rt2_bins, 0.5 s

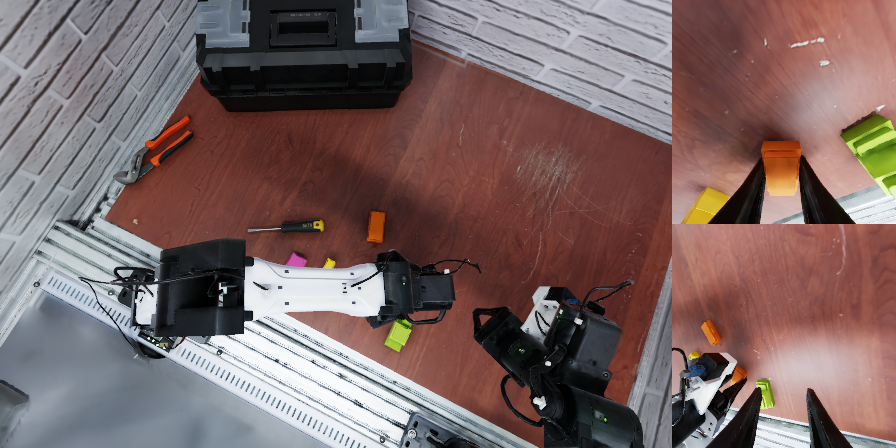R 231 -238 107, 31 27 -91, -25 -90 -35, 44. L 192 -50 13, 0 0 -100, -67 -75 0, 30. Camera 143 3 754, 20 10 -97, 44 -90 -1

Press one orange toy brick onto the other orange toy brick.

0 128 128 128 128 128 128 129 146 135 143 128 128 195 255
